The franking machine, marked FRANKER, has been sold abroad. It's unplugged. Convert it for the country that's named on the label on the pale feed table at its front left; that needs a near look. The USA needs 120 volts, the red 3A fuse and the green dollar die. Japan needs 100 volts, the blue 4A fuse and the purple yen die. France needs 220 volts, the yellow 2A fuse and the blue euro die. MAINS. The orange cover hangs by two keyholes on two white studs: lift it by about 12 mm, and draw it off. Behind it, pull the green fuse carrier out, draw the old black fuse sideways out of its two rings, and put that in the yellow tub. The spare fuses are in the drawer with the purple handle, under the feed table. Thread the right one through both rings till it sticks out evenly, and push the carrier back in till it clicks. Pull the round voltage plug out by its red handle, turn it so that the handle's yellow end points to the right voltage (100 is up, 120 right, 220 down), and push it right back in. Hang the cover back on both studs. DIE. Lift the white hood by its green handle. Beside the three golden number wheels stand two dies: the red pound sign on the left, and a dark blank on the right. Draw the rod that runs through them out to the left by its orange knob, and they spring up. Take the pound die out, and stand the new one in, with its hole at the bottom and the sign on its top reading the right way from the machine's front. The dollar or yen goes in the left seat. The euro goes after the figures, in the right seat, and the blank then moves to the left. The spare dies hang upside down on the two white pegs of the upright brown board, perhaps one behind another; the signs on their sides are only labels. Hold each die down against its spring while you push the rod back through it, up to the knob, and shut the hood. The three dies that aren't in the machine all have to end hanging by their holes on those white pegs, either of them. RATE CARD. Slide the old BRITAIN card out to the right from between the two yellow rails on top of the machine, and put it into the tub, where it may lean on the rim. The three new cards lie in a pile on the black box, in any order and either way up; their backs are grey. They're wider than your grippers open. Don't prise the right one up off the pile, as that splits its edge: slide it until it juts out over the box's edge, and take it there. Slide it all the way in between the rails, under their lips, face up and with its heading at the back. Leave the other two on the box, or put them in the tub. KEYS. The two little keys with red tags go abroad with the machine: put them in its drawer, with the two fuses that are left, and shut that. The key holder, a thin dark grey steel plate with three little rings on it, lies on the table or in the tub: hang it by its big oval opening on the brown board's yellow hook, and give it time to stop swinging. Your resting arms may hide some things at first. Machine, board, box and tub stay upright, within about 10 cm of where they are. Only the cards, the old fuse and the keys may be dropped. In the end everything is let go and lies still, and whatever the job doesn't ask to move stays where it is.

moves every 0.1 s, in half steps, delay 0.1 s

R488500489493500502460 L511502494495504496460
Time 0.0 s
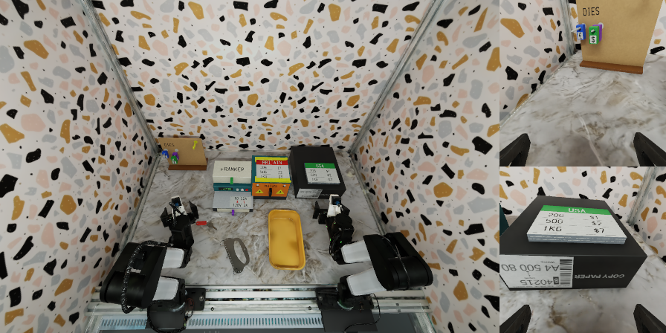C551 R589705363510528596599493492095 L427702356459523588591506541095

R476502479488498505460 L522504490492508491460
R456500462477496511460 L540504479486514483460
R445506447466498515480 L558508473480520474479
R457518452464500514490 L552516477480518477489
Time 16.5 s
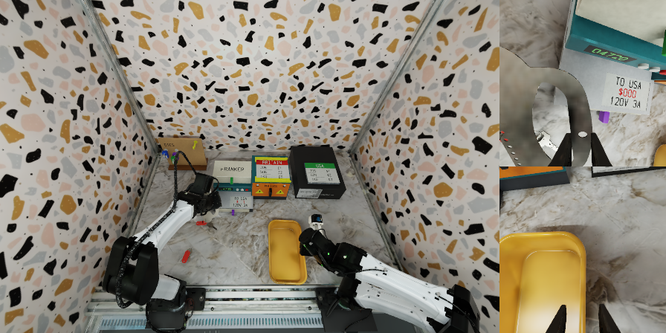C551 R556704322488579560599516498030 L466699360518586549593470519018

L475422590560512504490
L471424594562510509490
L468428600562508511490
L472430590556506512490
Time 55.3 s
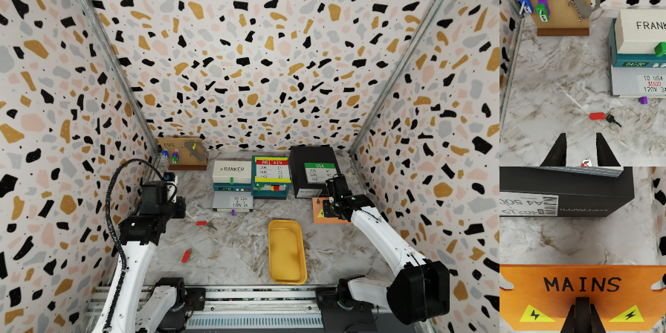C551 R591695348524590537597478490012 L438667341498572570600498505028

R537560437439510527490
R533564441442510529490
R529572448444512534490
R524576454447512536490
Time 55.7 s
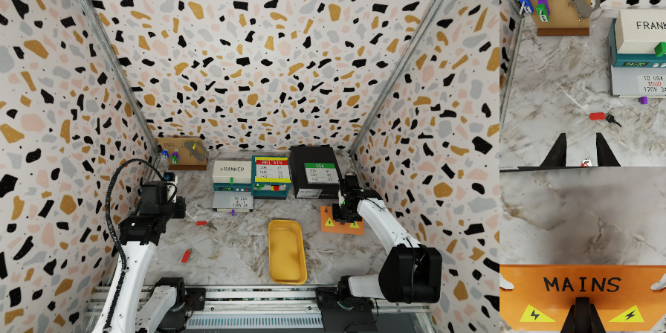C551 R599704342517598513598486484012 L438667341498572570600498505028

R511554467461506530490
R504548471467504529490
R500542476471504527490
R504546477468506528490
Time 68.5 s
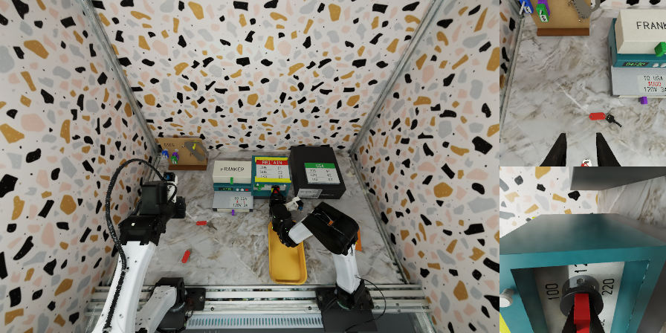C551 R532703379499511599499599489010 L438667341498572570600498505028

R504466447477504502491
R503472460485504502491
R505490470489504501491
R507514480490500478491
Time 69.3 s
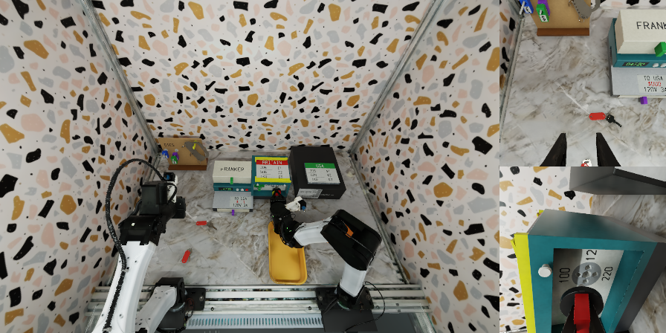C551 R532699374499521598519596479010 L438667341498572570600498505028

R502498486496470359491
R502496486497468351491
R502496486497468349491
R502496486497466349491
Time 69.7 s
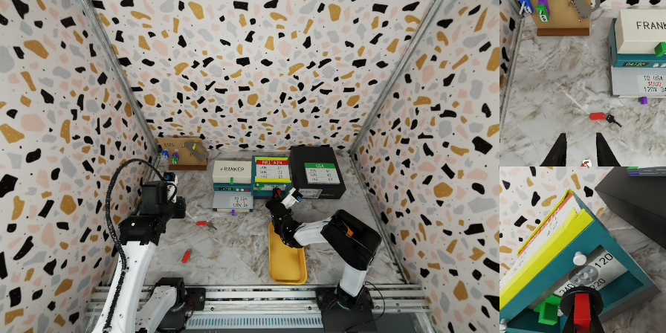C551 R532701374499524597576563486010 L438667341498572570600498505028

R501496487497468349491
R501496487497468349491
R501496487497466349491
R501496487497466349491
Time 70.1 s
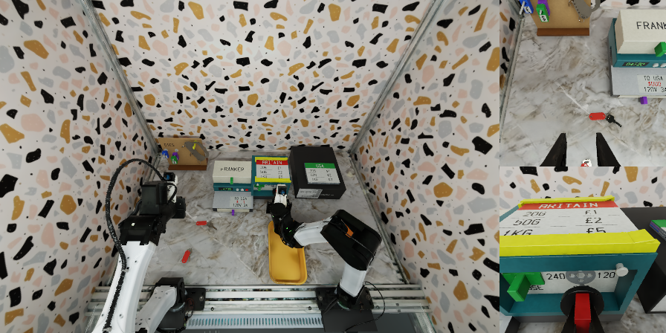C551 R533702373500525597600495501010 L438667341498572570600498505028

R501496487497466349491
R501496487497468349491
R501496487496468350491
R501496487497468351491
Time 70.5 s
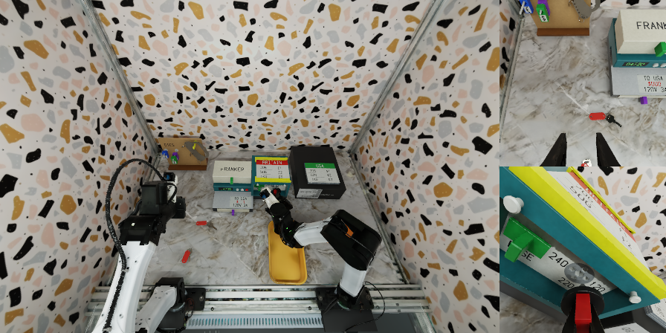C551 R534702373502526596569430517010 L438667341498572570600498505028

R501494487497466351491
R499492489498476392491
R499492489498486435491
R497500492504494469491
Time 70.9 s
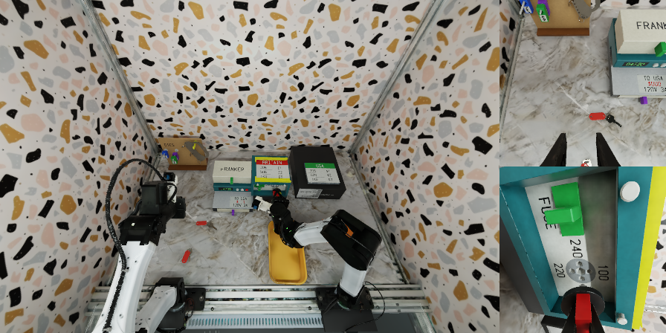C551 R535702373504526596511404525010 L438667341498572570600498505028

R495506496506498487491
R493514499510500495491
R493518502511502499491
R495510503513502503491
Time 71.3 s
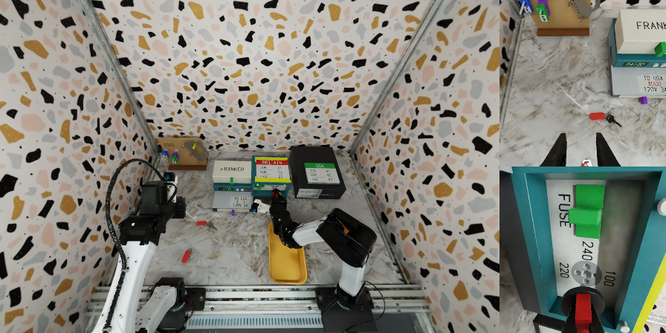C551 R535705374505525597498403525010 L438667341498572570600498505028

R495500503515502508491
R494488500513502509491
R495484503512502511491
R496484507511502509491
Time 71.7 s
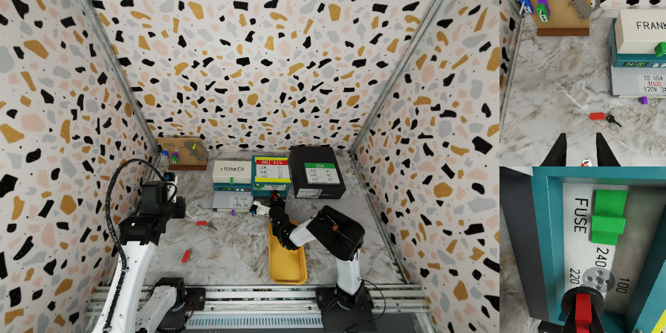C551 R534708375504522598496403522011 L438667341498572570600498505028

R497488513511502509491
R495490512509502508491
R494484510509502508491
R492478506509502511491
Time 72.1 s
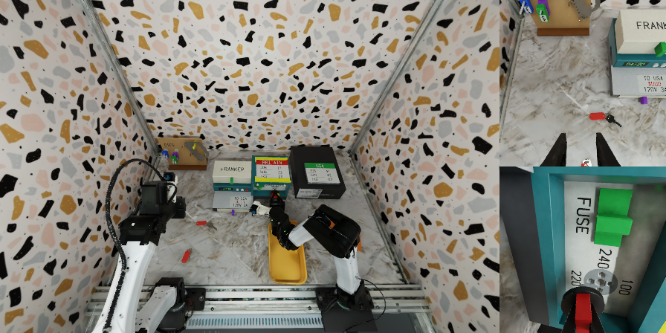C551 R534710376505520598496402520011 L438667341498572570600498505028

R493478505509502511491
R495482503506502511491
R495484503505502510491
R496486502503502508491
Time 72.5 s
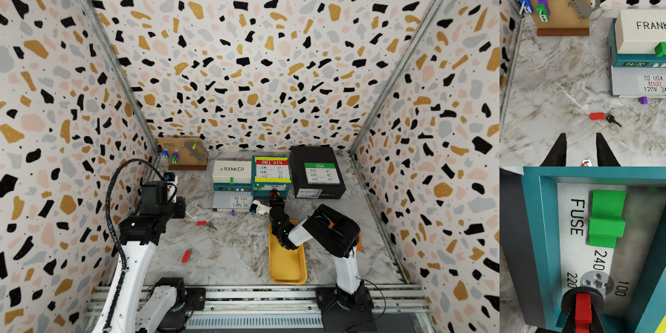C551 R534709376504518598497402519011 L438667341498572570600498505028

R497488500503502508491
R498492499503502505491
R498494499
R498496499
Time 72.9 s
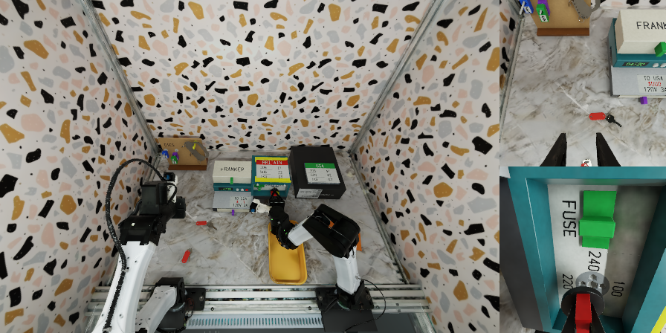C551 R534707377505517598499401517011 L438667341498572570600498505028

hold
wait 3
R502496494499498502491
R505490488500496503491
R505490494
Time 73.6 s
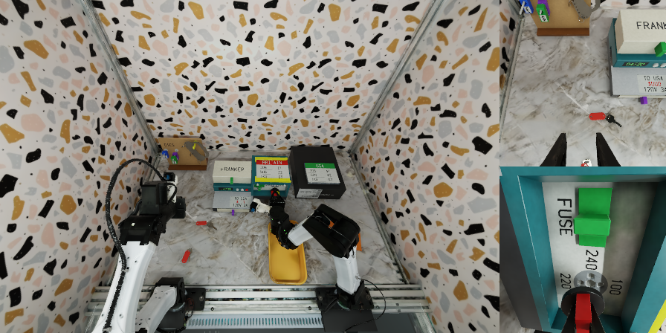C551 R534707377505517598501401517011 L438667341498572570600498505028

R504490501504494501491
R503488505506494502491
R502490504504494501491
R506498502
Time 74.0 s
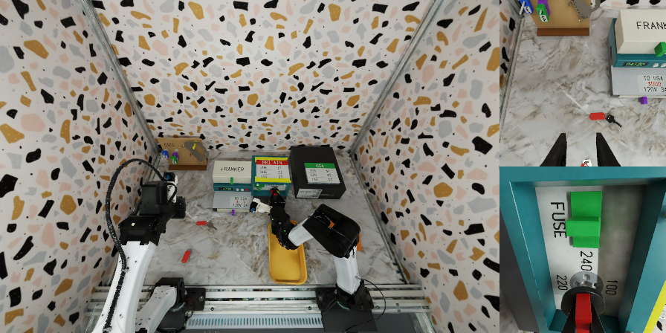C551 R533706377504515599503401515011 L438667341498572570600498505028

R504504501
R504504498500498494491
R504506498500498494491
R504506498498498493491
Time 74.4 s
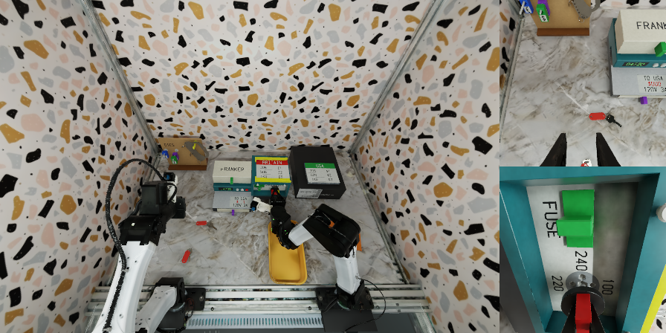C551 R534705377504513599504401513011 L438667341498572570600498505028

R504508498497498495491
R504510498
R504508498
R503506497
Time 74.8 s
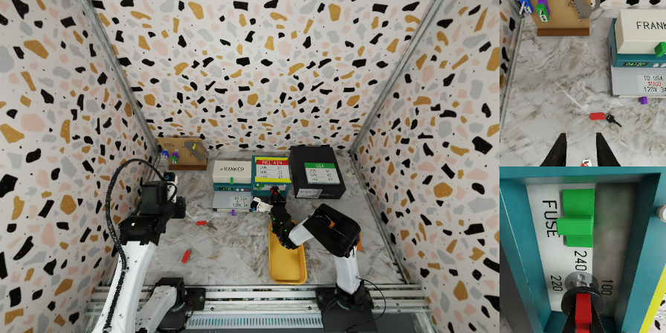C551 R534705377503513599502401513011 L438667341498572570600498505028

R503506497
R501504498
hold
hold
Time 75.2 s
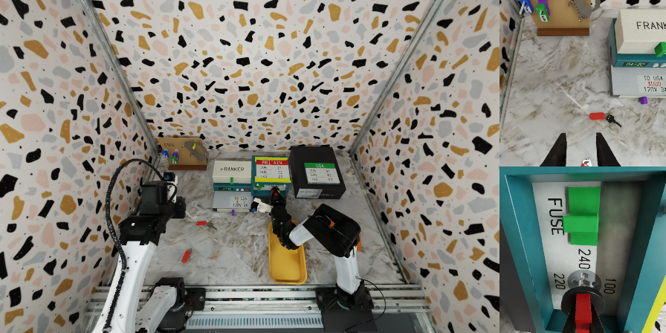C551 R534706377503514599501401514011 L438667341498572570600498505028

hold
hold
hold
R500496500
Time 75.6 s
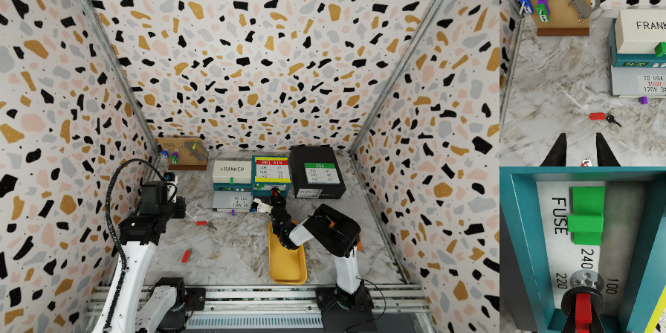C551 R534706377503515599501401515011 L438667341498572570600498505028

R500496500
R502496507
R502496513
R502496513
R500496516
R494494519
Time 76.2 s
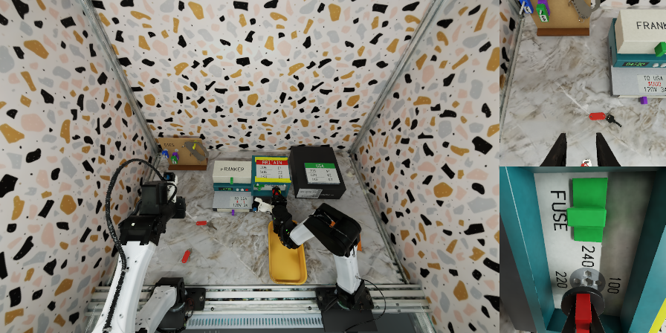C551 R536706378504515599501401515011 L438667341498572570600498505028

R494494516
R491494513
R491494513
R491494513
R492494515
R491494513
R491494513
R491494513
R492494515
R491494513
R491494513
R491494513
R492494515
R492496509
R490496505
R491498495
R491500486499498502491
R491502476
R492502472
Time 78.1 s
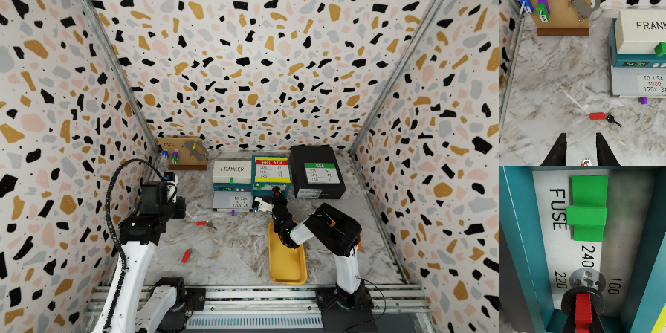C551 R536706378504516599501401516011 L438667341498572570600498505028

R494502471496498502491
R494496476
R499492483
R501490490503502505491
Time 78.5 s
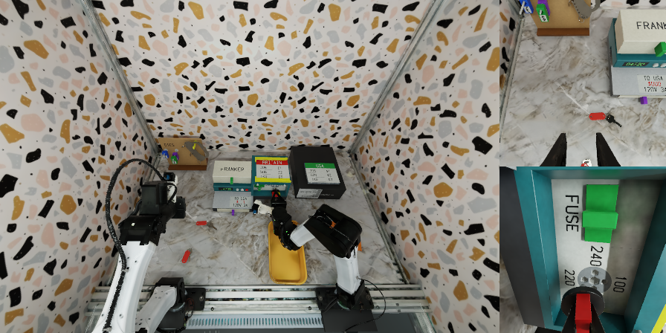C551 R535708376502518598499402518011 L438667341498572570600498505028

R500494494
R500494500505502504491
R500494506507502504491
R499492510507502504491
R496494507507502504491
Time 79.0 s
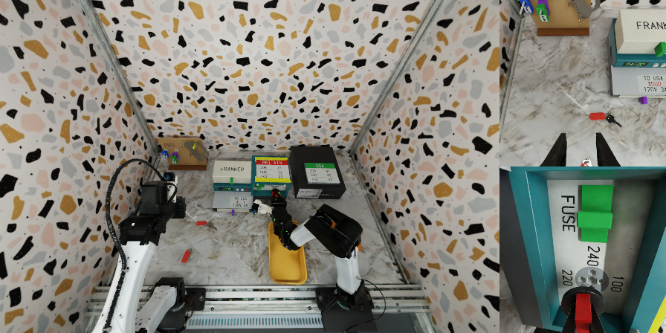C551 R535707376502517599500401517010 L438667341498572570600498505028

R498496506
R499498504
R499498504
hold
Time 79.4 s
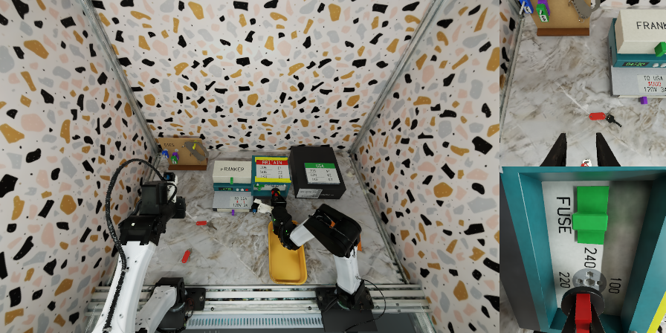C551 R534707377502516599501401516010 L438667341498572570600498505028

hold
hold
hold
hold
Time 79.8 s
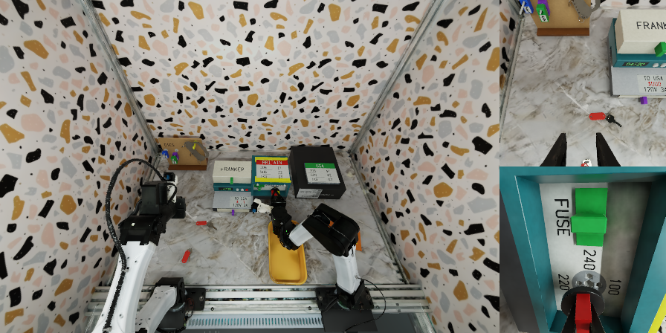C551 R534707377502514599501401514010 L438667341498572570600498505028

hold
hold
hold
R502500494497504500491
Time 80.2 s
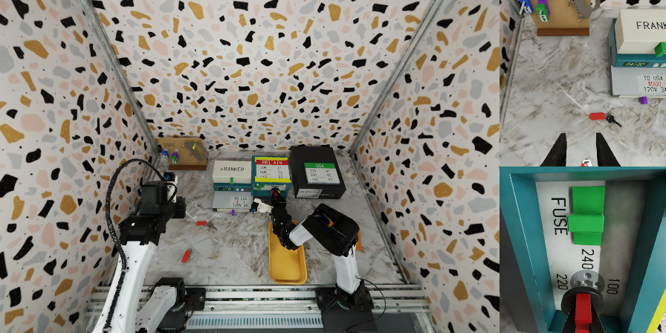C551 R534706377503514599502401514010 L438667341498572570600498505028

R505496488496508499491
R505496486494508500491
R504494495497508500491
R499486502502504504491
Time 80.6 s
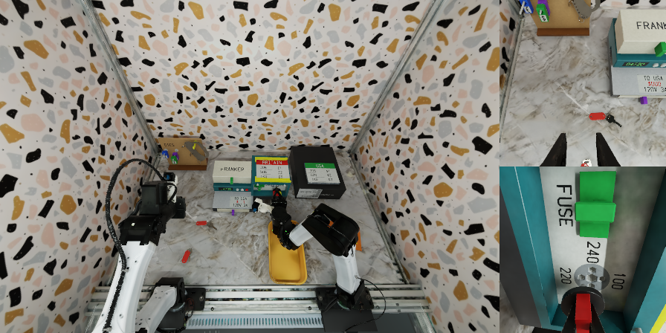C551 R536708377507515599500401516010 L438667341498572570600498505028

R495482506503502505491
R495486503
R496490499
R495494496
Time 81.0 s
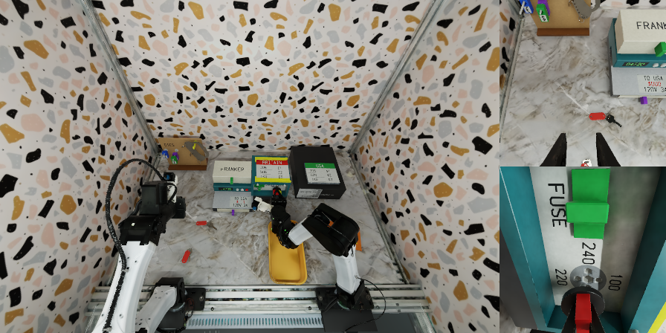C551 R536706378509514599501401514010 L438667341498572570600498505028

R495494496
R495494496
R495494496
R497494497
R498494499
R498494499
R498494499
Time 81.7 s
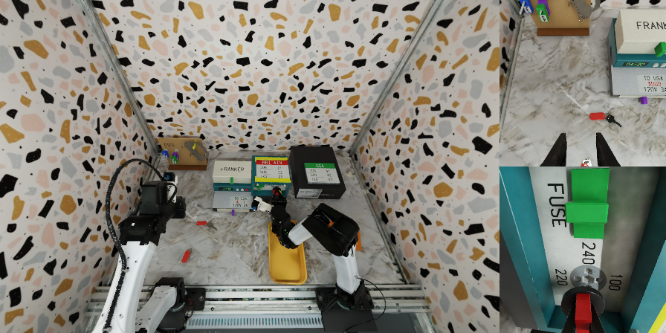C551 R536707378509515599502401515010 L438667341498572570600498505028

R498492499
R498494499
R498496499
hold
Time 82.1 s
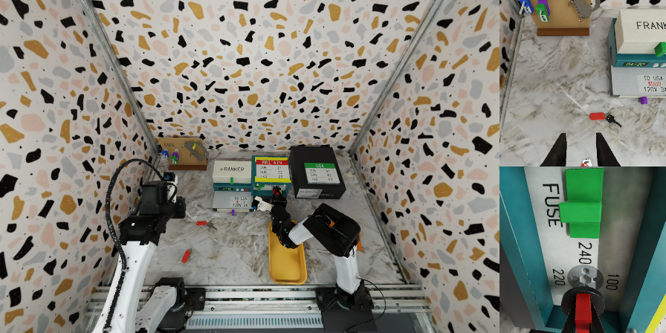C551 R536706378509515599503401514010 L438667341498572570600498505028

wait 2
R497500503
R493500508503498500491
R494500510
R492500515
R494502513
R495504512
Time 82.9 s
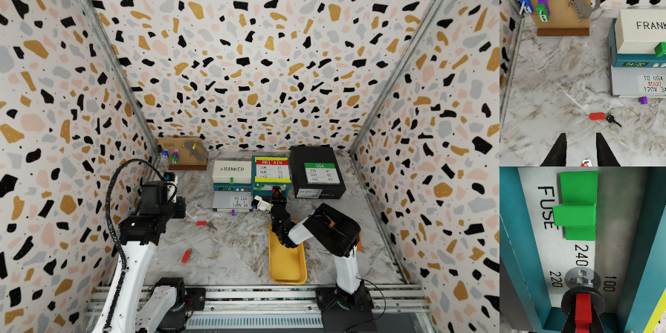C551 R536705378509514599503401514010 L438667341498572570600498505028

R494504510
R494504510
R492504509
R492504509
R495504509
R495504509
R495504509
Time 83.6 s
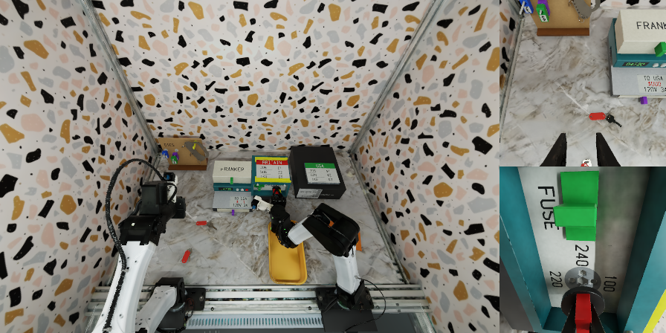C551 R536705378509513599503401513011 L438667341498572570600498505028

R495502509
R495502509
R495504509
R495504509
R495504509
R495504509
R495502509
R495502506
R495502503
R495502496
R495500490
R495500490
R495502488498494499491
R493502483498488499491
R492502482498488499491
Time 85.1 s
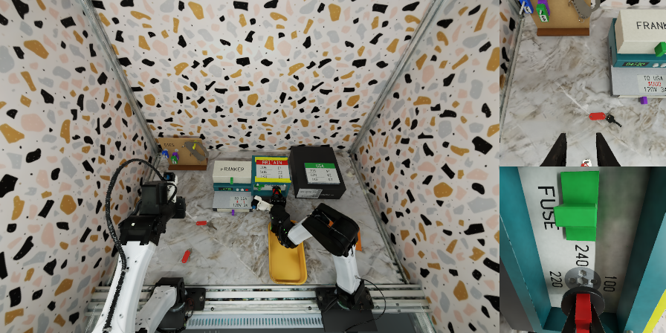C551 R535705378509513599503401513010 L438667341498572570600498505028

R496504480498490499491
R502502483498494499491
R502502486
R505500488
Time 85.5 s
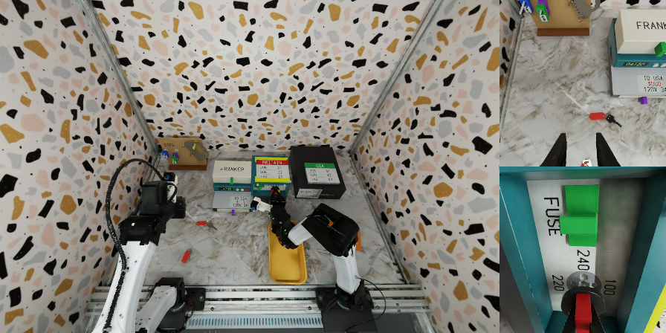C551 R534706378505513599502401513010 L438667341498572570600498505028

R505500491
R505498497
R504496498
R504496498
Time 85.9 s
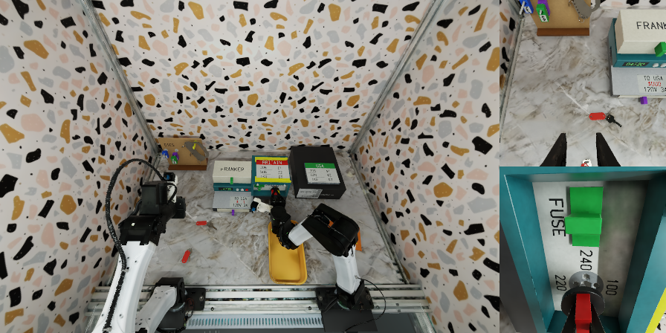C551 R534706377504514599502401514010 L438667341498572570600498505028

R505496497
R505496497
R505496497
R505496497
R505496497
R504496495
R503498497
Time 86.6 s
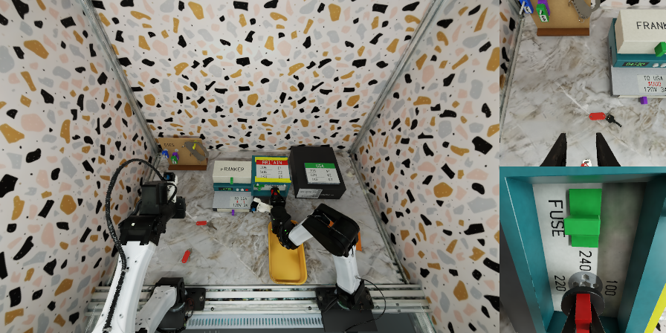C551 R534706377503514599502401514010 L438667341498572570600498505028

hold
R503504500
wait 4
R500502503
R499502504
R501500508
R499500513
R501500517
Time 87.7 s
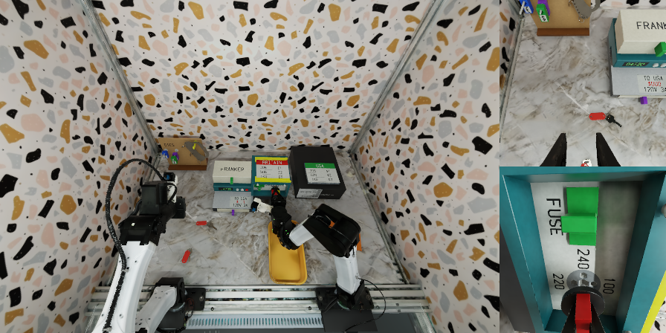C551 R534705377503514599502401514010 L438667341498572570600498505028

R502498523
R499498520
R497498516
R495502512
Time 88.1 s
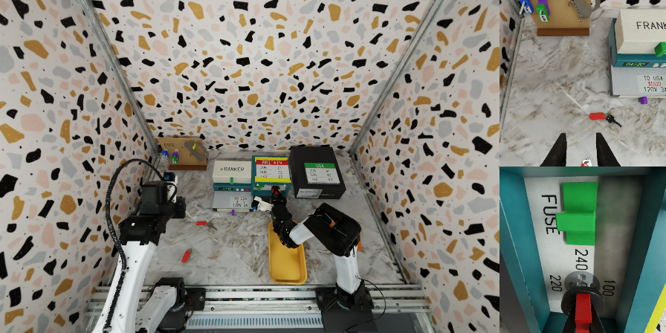C551 R535705379503514599502401514010 L438667341498572570600498505028

R496502510
R496502510
R496502510
R498502509
R498502506
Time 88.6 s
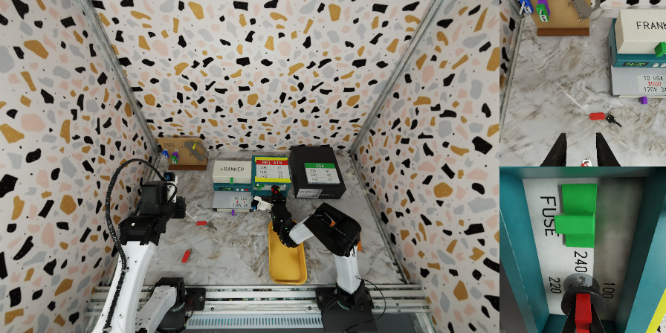C551 R535705379503514599501401514010 L438667341498572570600498505027

R498502506
R497500503
hold
hold
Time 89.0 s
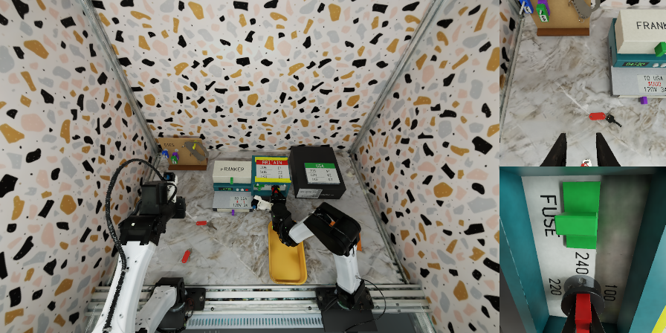C551 R535705380504514599501401514010 L438667341498572570600498505027

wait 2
R497500503
R498500506
R498500514503500500491
R499500520
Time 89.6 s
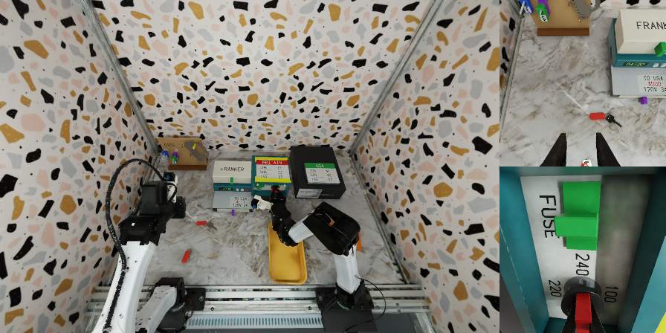C551 R535705381504514599501401514010 L438667341498572570600498505027

R498500517503498500491
R498500514
R497500516503496500491
R499502520503496500491
